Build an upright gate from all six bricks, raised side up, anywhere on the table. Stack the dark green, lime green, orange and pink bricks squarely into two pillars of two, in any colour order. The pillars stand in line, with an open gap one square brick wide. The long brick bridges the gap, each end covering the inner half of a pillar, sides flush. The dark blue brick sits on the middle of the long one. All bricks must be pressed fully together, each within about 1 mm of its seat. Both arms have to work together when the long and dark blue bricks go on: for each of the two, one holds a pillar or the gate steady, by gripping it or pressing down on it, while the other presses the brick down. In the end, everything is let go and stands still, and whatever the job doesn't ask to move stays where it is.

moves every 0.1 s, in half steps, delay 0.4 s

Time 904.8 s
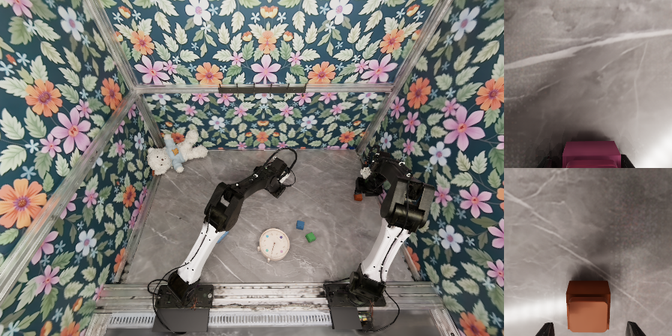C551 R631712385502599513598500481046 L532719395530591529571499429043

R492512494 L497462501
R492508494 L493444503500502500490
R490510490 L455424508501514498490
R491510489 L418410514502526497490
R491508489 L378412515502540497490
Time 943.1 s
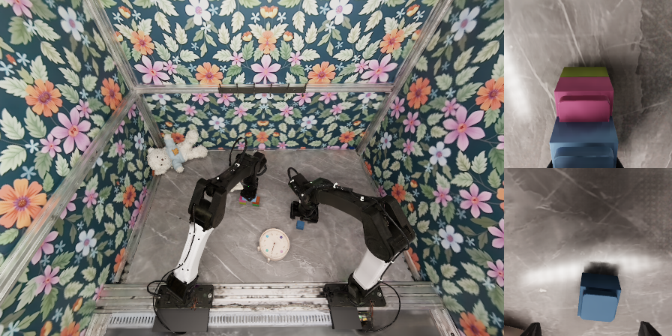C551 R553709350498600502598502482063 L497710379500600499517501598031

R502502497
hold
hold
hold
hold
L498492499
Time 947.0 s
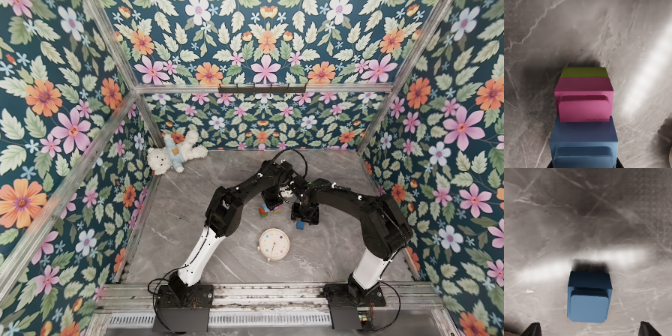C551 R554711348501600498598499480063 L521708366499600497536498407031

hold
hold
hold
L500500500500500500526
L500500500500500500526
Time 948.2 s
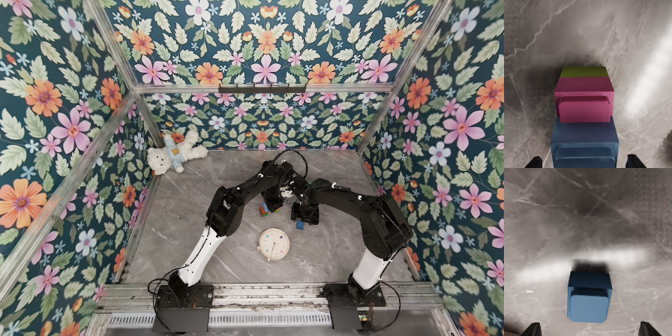C551 R554711348501600498598499480063 L521710367499600499535499406055

L507434522526502455500
L497434522534502436500
L504414537545502417500
R500508500502508501500 L504410539553504405507
R500516500502518501500 L505414535556508398507
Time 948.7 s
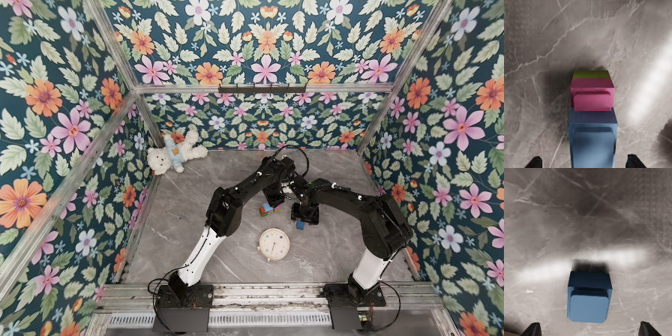C551 R554711348501600498598499480063 L522704368503600502534501406055

R499532502502518501492 L499414523561512391507
R495542507503514502492 L494404520568516384500
R493546510503508502493 L489394509572520382505
R493546510503506502500 L487384501575522384500
R492530512 L486402488568522394500
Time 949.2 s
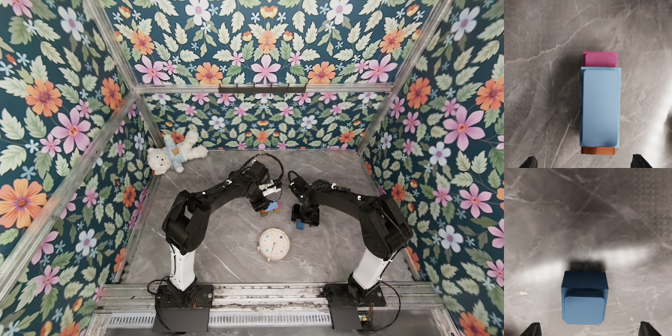C551 R555712347501600498597498477061 L512700367541589520538503407063

R493516514 L480420472561522404500
R494508513 L497482473538518427500
R493506510 L511548474517516451500
R495506507 L523566474499512470500
R495506507 L528544480493508483500
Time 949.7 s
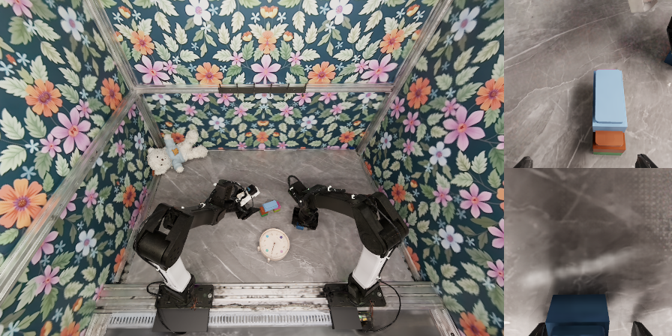C551 R555719347502600497596498472053 L504699366577552537539506408068

R497506505 L525484493505506486500
R498504503 L521464498509506487500
L513466499510504490500
L508472498507504490500
L508476496506504492500
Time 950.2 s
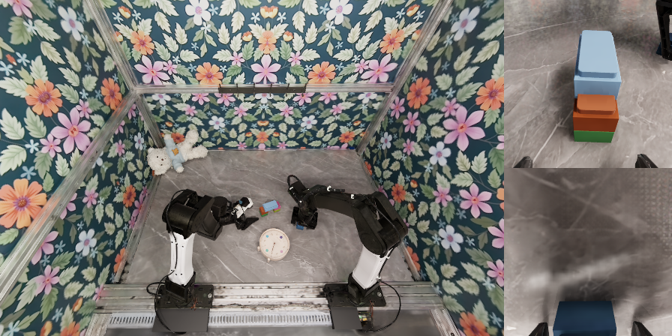C551 R555719348501600499596499472053 L504714362588534534538497407068

L506478495506504492500
L506482495505504493500
L505486493502504497500
L503494492
L500498493
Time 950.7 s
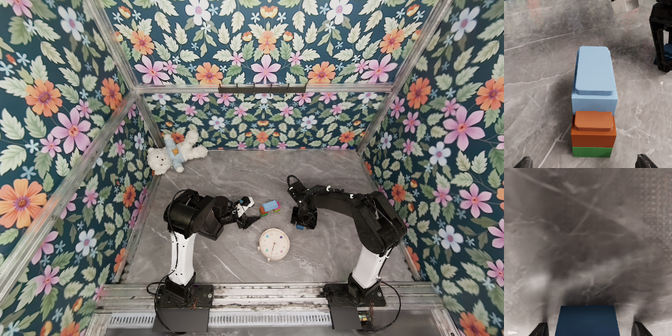C551 R554720348500600499596499472053 L506712363589530535537498407068

L498498496
L497498498
hold
hold
L500496500
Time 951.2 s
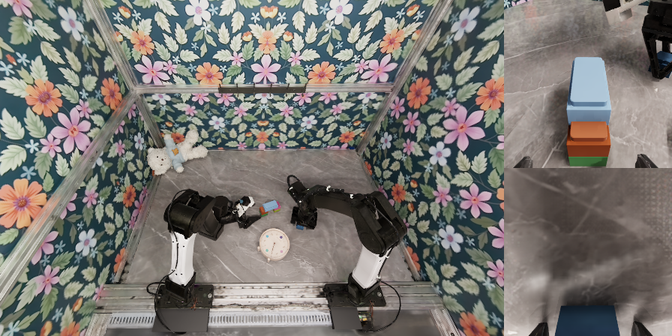C551 R554720348500600499596499472053 L507710363590527534535499406068

hold
hold
hold
hold
hold
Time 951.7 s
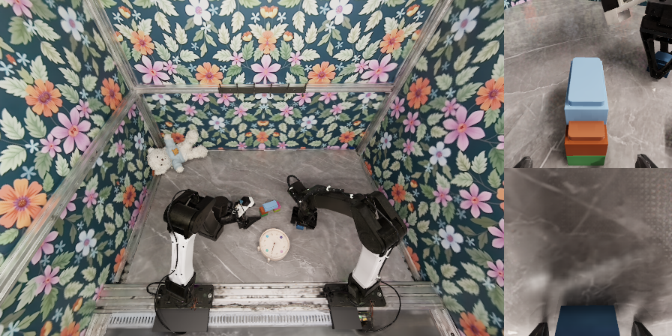C551 R554720348500600499596499472053 L507710362590527533535499406068

hold
hold
L509508504
L520516506500502500500
L530522513
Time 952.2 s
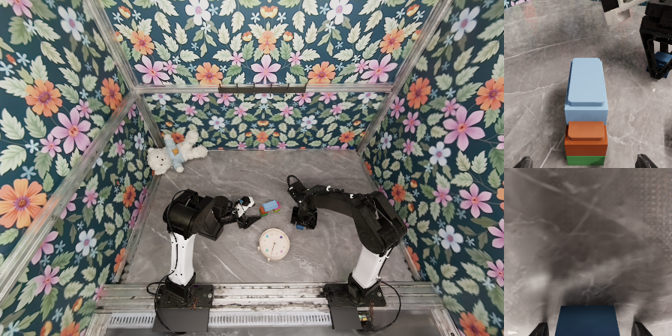C551 R554720348500600499596499472053 L507710362590528533535499406068

L534530521
L530528523501496498496
L524522521
L514514519
L506508519
L503506517
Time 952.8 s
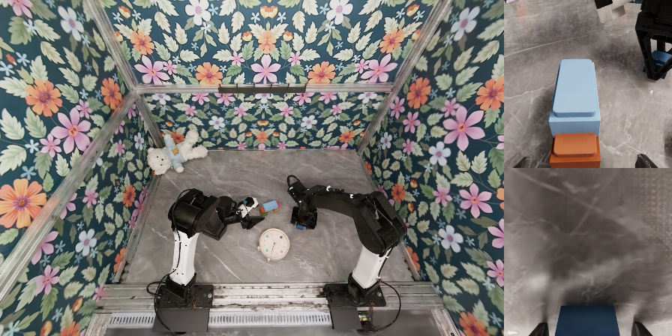C551 R554720348500600499596499472053 L511712362591528531532498405068

L501508516
L503508514
L500508510
L501504506
hold
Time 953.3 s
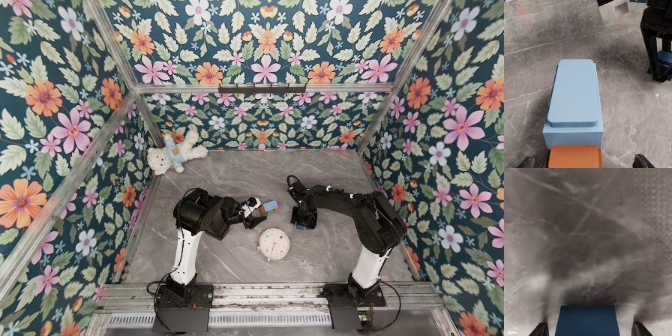C551 R554720348500600499596499472053 L513714363591528531533499406065

hold
hold
hold
hold
R500498500500500500460 L498502499499500502460
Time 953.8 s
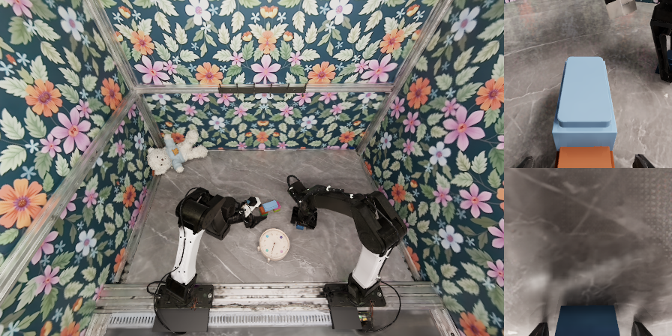C551 R554720348500600499596499472053 L514715365590527533535499406065

R500498500500500500460 L498502499499502502460
R500498500500500500465 L498500499499502502460
R500498500498500499470 L498500499499500502470
R500490500498500499470 L498500499499500502470
R500482500498500499470 L498500499499500502470
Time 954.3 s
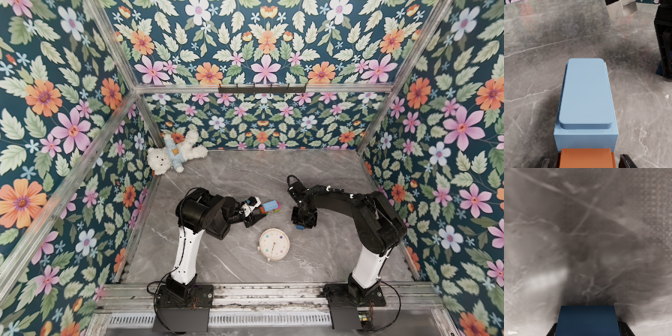C551 R554720348500600499596499472032 L514715365590527533535499406038

R501462498
R501442496
R492400504500510500490
R483362510502520501490
R452370535502554501490
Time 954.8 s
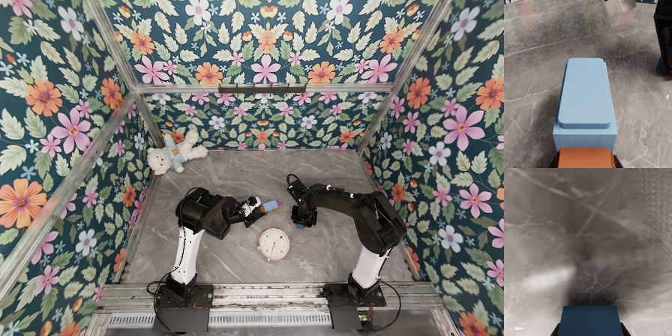C551 R554718349501600499596499472030 L514715365590527533535499406031

R428398545498580499490
R409454551491604499490
R406500552483618496490
R416520544483618496490
R423516541488612496490
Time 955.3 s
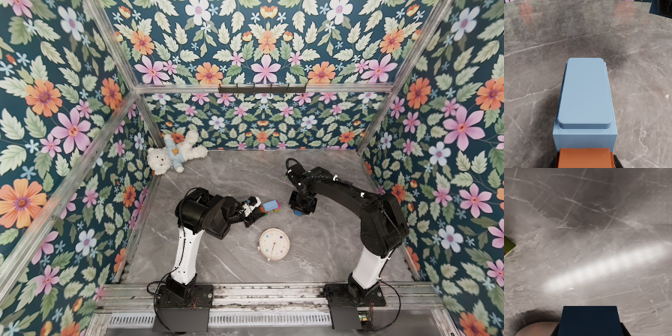C551 R550700355499600502593502463030 L514715365590528533535499406031

R444514510491580496490
R463518484492548494490
R482522466490526493490
R486522471493514495490
R491526477493508495490
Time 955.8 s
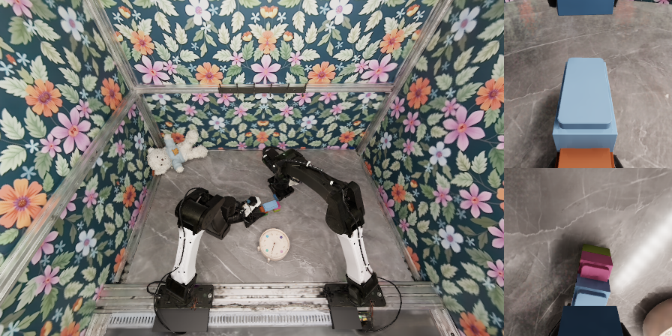C551 R529696371498600501553502415030 L514715365590528533535499406031

R496530481493504495490
R496524488
R495522489
R496518492
R497518491
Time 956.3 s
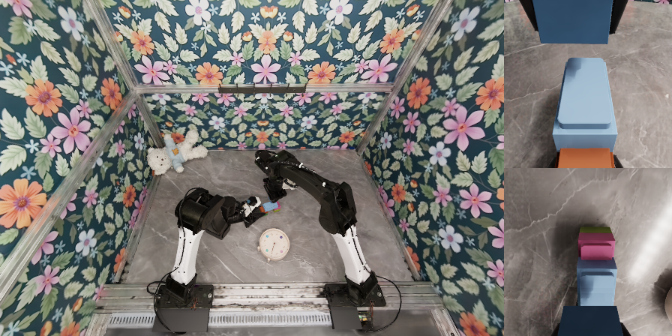C551 R523697370498600500535500406030 L514715365590528533535499406031

R497518491
R497518491
R497514493
R498510496
R501504498
hold
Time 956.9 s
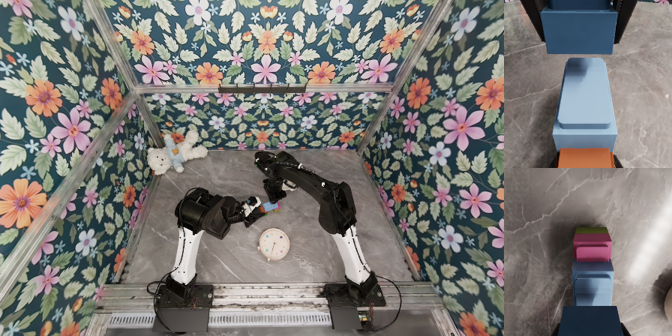C551 R523699369499600498534499406030 L514715365590528533535499406031

hold
hold
R496506499
R490510500503498499490
R491514499
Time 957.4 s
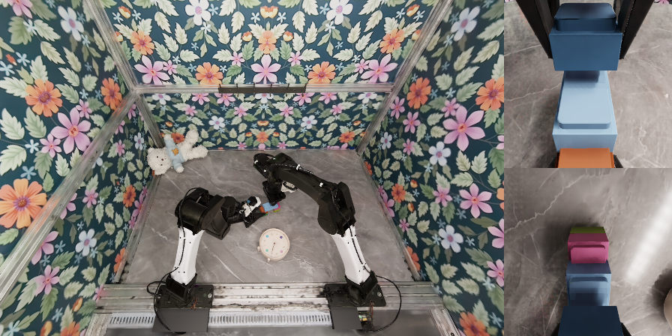C551 R522700368500600497534498406030 L514715365590528533535499406031

R493516500
R497512501
R498506503
R498504503
hold
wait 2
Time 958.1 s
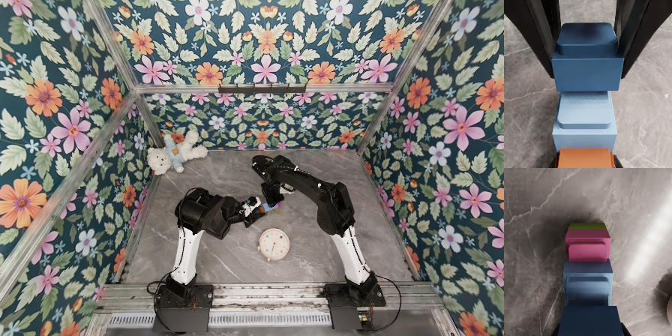C551 R521703367500600498535498406031 L514715365590528533535499406031

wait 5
R502504501498500499490
R500508500
R501514498497500498490
R501514498
R502520497495500497490
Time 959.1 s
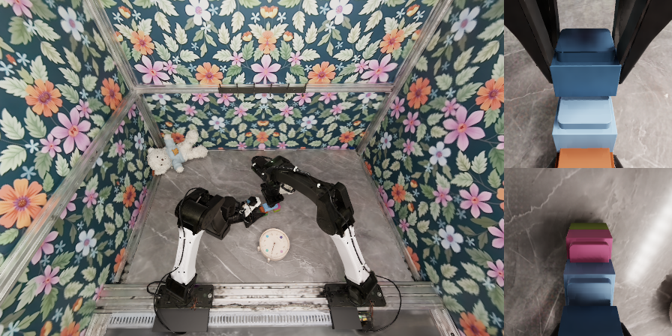C551 R521703367500600498535498406031 L514715365590528533535499406031

R503528495493500495490
R503532495492500494490
R505536493490500493490
R505530493492500494490
R506530495492500494490
R502514497498500499490
